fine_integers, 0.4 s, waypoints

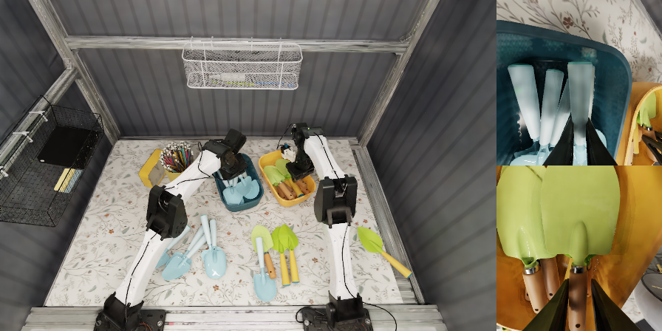R 487 -242 57, 2 1 -100, 49 -87 0, 33. L 511 -7 62, 33 -24 -91, 35 -87 36, 18. Camera -106 -40 893, 62 -1 -79, -1 -100 0
48717,-24237,5668,-30338,-7870,-418,3317,51107,-739,6171,27375,5927,4053,1758

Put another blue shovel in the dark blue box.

47592,-24536,12857,-30589,-7057,-2578,3790,51111,-752,7089,27500,6003,4066,0
